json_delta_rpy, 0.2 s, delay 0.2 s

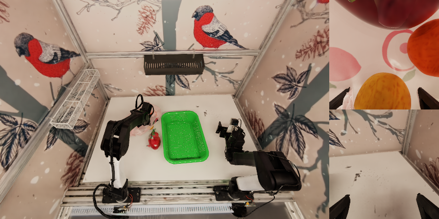R 363 -347 125, 96 -23 -18, -23 -97 2, 94. L 437 177 32, 34 -9 -93, 54 -80 27, 94. Camera -105 62 864, 64 0 -77, -2 -100 -1

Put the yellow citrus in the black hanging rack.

{"left": {"position": {"x": 0.7, "y": 0.0, "z": 0.6}, "grip": 0.87}}
